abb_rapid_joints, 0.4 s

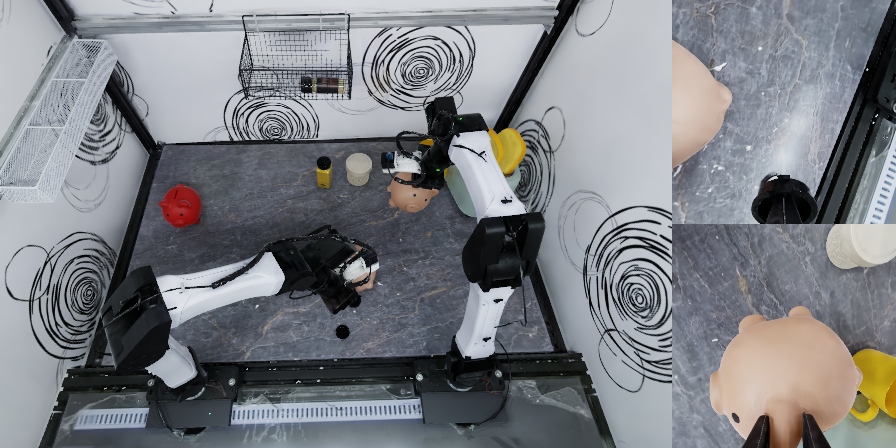R joints 5 114 112 -73 -8 -76, 435 -239 194, 24 16 -96, 97 -14 22, 22. L joints -60 95 68 -36 17 -4, 154 -64 129, -5 -53 -85, -85 -42 32, 1. Camera -109 -23 915, 51 -1 -86, -3 -100 0
T_ROB_R: MoveAbsJ [5.3,114.1,112.2,-73.0,-7.8,-76.4], vmax, fine, tool0;
T_ROB_R: g_MoveTo 21.6;
T_ROB_L: MoveAbsJ [-59.9,95.2,67.8,-35.7,17.0,-4.4], vmax, fine, tool0;
T_ROB_L: g_MoveTo 0.7;

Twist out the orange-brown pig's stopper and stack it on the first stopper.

T_ROB_R: MoveAbsJ [9.9,117.4,110.8,-68.5,14.6,-77.8], vmax, fine, tool0;
T_ROB_R: g_MoveTo 0.0;
T_ROB_L: MoveAbsJ [-67.9,104.8,77.1,-54.1,4.2,-3.1], vmax, fine, tool0;
T_ROB_L: g_MoveTo 0.0;
